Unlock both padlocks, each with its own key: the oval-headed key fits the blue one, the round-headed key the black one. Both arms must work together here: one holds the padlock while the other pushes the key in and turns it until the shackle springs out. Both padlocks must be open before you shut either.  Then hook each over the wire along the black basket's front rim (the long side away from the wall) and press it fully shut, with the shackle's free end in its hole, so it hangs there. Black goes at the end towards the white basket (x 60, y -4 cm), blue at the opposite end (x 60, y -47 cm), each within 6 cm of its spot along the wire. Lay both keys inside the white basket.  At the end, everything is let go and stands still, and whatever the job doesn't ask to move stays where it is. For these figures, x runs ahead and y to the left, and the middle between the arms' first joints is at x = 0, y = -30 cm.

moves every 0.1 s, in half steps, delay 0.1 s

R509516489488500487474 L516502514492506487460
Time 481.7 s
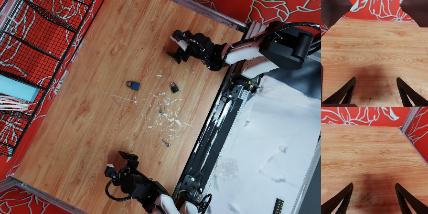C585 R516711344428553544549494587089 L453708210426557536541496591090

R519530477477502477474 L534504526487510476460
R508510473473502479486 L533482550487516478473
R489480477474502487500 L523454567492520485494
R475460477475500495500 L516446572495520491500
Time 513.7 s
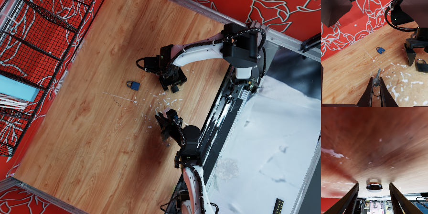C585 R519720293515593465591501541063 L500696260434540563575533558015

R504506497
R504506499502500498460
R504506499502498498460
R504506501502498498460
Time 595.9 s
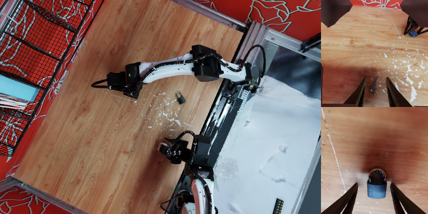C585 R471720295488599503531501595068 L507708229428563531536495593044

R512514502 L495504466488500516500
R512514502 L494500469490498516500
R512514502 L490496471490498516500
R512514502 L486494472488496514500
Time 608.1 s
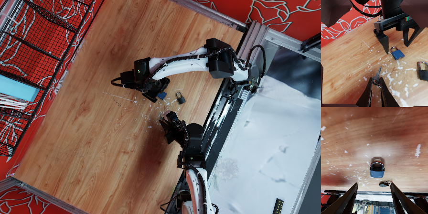C585 R503710284524594477557506582069 L504700256437554557576527559018

L494470513513496504490
L499482506508498501490
L500492502
L502496500
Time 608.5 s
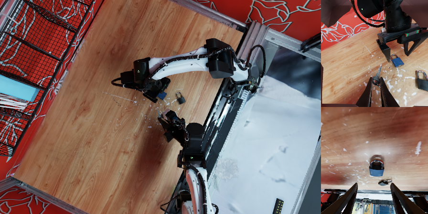C585 R503710284525594477557505582069 L503695258435548559574524563018

hold
hold
hold
L502504498
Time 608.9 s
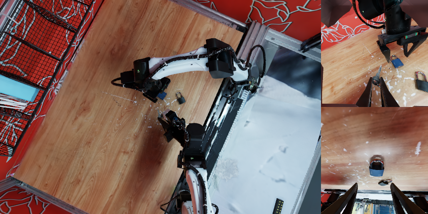C585 R503710284525594477557505582069 L503695258435547559574524563018

L502504498
L502504498
L502504498
L502504498
L502506498
L502506498
L502506498
L502506498
R498512502 L502506498
R497524506502498498500 L502506498
R499538508501498494500 L502504500
R501544508503498492500 L502504500
R501534506501498494500
R501524504501498496500
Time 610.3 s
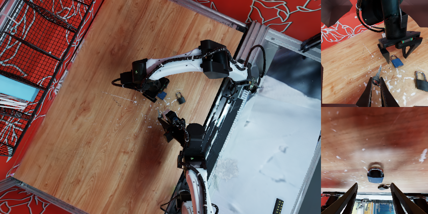C585 R503715285528593477557503582069 L503695258435548559574524563018

R500518502502498498500
R500518502501498496500
R500520502
R502520502503498495500
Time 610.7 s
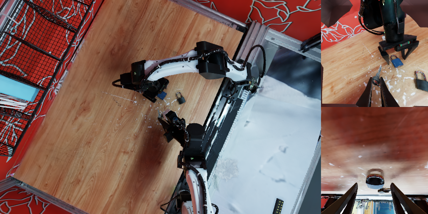C585 R503718285530593477557502582069 L503695258435548559574524563018

R504518501
R502514502503498495500
R502510502
R502508502
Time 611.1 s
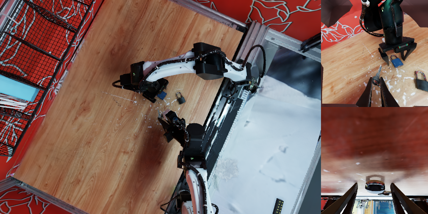C585 R503720285531592477557501582069 L503695258435548559574524563018

R505508503
R506508503
R506508503
R506508503
R506508503
R506508503
R504508501502500498460
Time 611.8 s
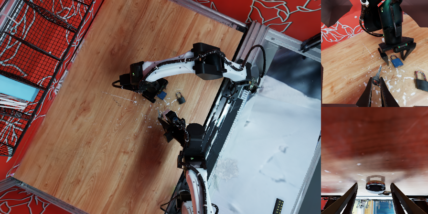C585 R503720285531592477557501582069 L503695258435548559574523563018

R504506501502500498460
R504506501502500498460
R504508501502500498463
R505506503502500498463
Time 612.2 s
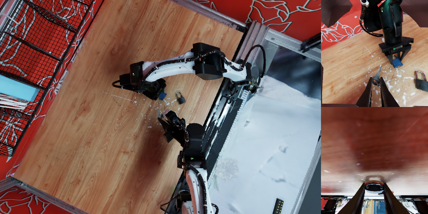C585 R503720285532592477557501582037 L503695258435548559574523563018

R505506503502500498463
R504506501
R504506501
R504506501
R505506503
R505506503
R505506503
R505506503
R504506501
R504498501500500500490
R504490501
R502466498499504506490
R499444494497508510490
R489420493495520519490
R475396493494530527490
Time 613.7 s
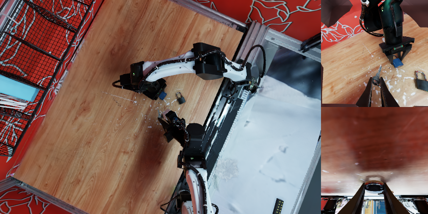C585 R503720285532592478558500582037 L503695258435548559574524563018

R458382490489540536490
R446378489485548540490
R448400489479552537490
R454422488476552534490
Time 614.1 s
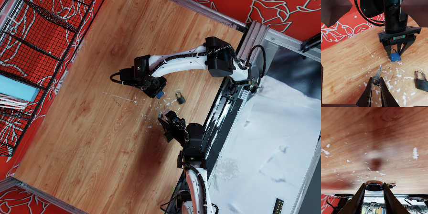C585 R499710286516595474570507571037 L503695258435548559574524563018

R460438487474552532490
R458440486472552532490
R458430488472550534490
R458422490472546534490
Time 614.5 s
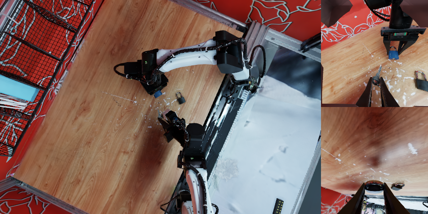C585 R497710287502594467586516549037 L503695258435548559574524563018

R464420485474538532490
R471424478476528528490
R477430465479518523490
R482434456482510519490
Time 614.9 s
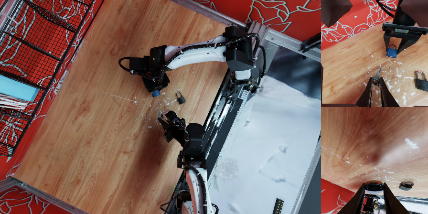C585 R496708287492593463591522535037 L503695258435548559574524563018

R481434462484506518490
R484434458486502518490
R486434457486500518490
R488436457486500516490
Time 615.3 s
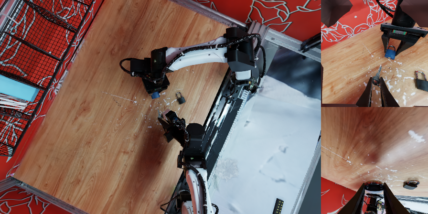C585 R495708284490592462593522531037 L503695258435548559574524563018

R487436465486500518490
R487434465486500518490
R487436465486498518490
R491436461486498518490
